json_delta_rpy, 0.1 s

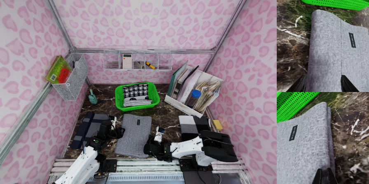R 171 -26 47, 78 23 -58, -12 -85 -50, 9. L 206 189 80, 57 -43 -70, -12 -88 45, 56. Camera -122 60 882, 65 0 -76, -1 -100 -1

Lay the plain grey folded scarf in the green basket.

{"right": {"grip": 0.00}, "left": {"position": {"x": 0.5, "y": 0.4, "z": 1.4}, "rotation": {"roll": 0.0, "pitch": -0.1, "yaw": 0.1}}}
